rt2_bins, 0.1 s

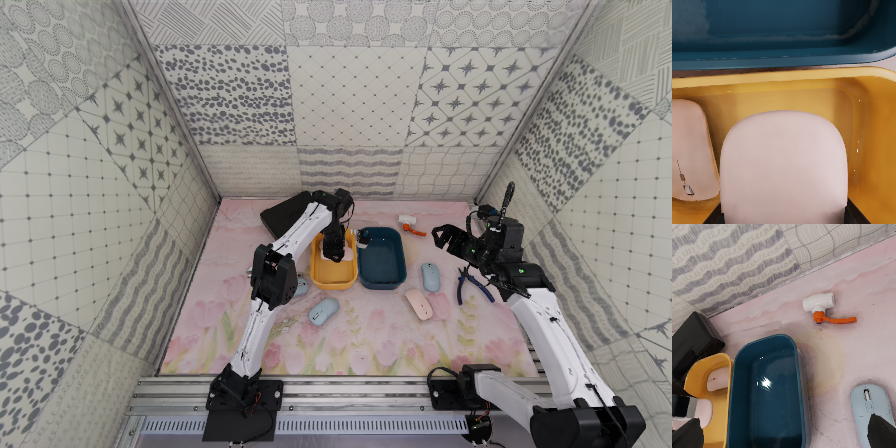R 340 -257 273, 81 22 -55, -8 -88 -47, 93. L 397 52 107, -2 -15 -99, -100 5 2, 56. Camera -109 63 883, 63 -1 -78, 0 -100 1

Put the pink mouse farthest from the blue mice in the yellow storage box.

0 128 128 128 128 128 128 0 129 129 127 128 127 129 114
